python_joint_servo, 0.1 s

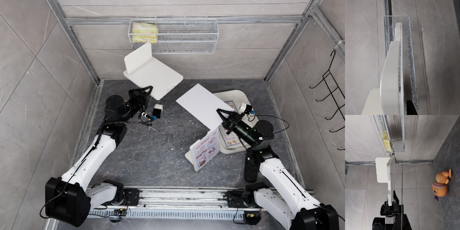R joints 12 54 27 29 -31 92, 305 -151 293, 72 69 1, -1 3 -100, 0. L joints -15 68 49 17 21 93, 378 142 348, 81 -58 -4, -1 5 -100, 14. Camera -104 28 932, 52 3 -85, 2 -100 -2
right.servo_j([0.214, 0.950, 0.465, 0.502, -0.549, 1.614])
right.gripper.move(0.000)
left.servo_j([-0.260, 1.193, 0.851, 0.294, 0.361, 1.630])
left.gripper.move(0.014)

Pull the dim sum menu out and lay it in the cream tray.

right.servo_j([0.153, 1.070, 0.479, 0.572, -0.550, 1.597])
left.servo_j([-0.240, 1.221, 0.897, 0.222, 0.421, 1.529])
left.gripper.move(0.000)
